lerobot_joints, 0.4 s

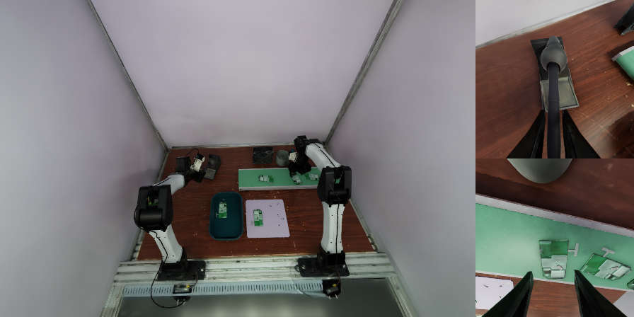R joints 2 130 114 -70 1 -10, 450 -286 70, 1 0 -100, 21 -98 0, 55. L joints 2 108 65 -5 19 20, 478 262 79, 63 -31 -71, -45 -89 -1, 23. Camera -106 35 898, 64 1 -77, -2 -100 -3
{"right_j1.pos": 2.4, "right_j2.pos": 129.9, "right_j3.pos": 113.8, "right_j4.pos": -69.9, "right_j5.pos": 1.1, "right_j6.pos": -9.9, "right_grip.pos": 64, "left_j1.pos": 1.9, "left_j2.pos": 107.5, "left_j3.pos": 65.1, "left_j4.pos": -4.9, "left_j5.pos": 18.7, "left_j6.pos": 20.4, "left_grip.pos": 26}

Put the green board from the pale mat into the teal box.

{"right_j1.pos": 2.4, "right_j2.pos": 129.9, "right_j3.pos": 113.8, "right_j4.pos": -69.9, "right_j5.pos": 1.1, "right_j6.pos": -9.9, "right_grip.pos": 65, "left_j1.pos": 2.4, "left_j2.pos": 105.6, "left_j3.pos": 64.8, "left_j4.pos": -6.5, "left_j5.pos": 19.0, "left_j6.pos": 20.8, "left_grip.pos": 58}
